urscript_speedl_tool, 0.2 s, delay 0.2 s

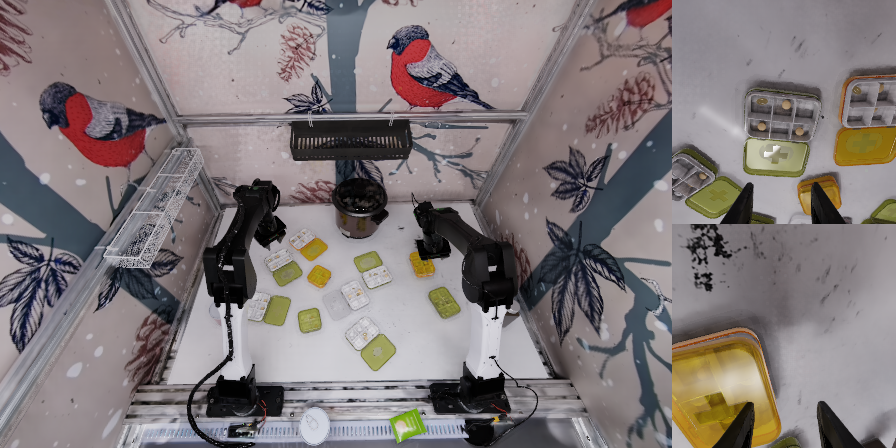R 344 834 544, 30 95 6, 95 -30 -3, 42. L -225 766 562, 1 100 4, 75 -3 66, 36. Camera 887, -1 76 65, 100 1 0

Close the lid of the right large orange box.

speedl(in_tool([-0.002, -0.003, 0.012, -0.01, -0.03, 0.00]), a=5) # right
rq_move(138) # right
speedl(in_tool([0.000, 0.000, 0.000, 0.00, 0.00, 0.00]), a=5) # left
rq_move(155) # left
